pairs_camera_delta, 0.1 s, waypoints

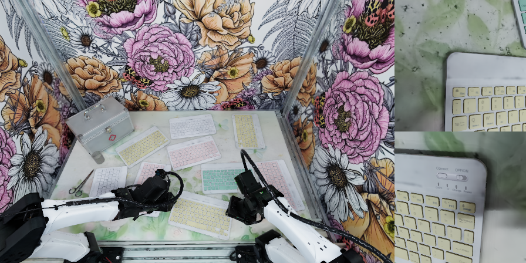R 134 317 803, -32 54 78, 91 40 10, 40. L -109 273 840, 45 23 87, 89 -7 -44, 41. Camera 877, 0 -65 -76

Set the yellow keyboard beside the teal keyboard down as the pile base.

R: position x=+0 y=+2 z=-1 rotation rx=-0.9 ry=+0.1 rz=-0.1 grip=-1 | L: position x=+0 y=-1 z=+0 rotation rx=+0.0 ry=+0.1 rz=-0.2 grip=-1
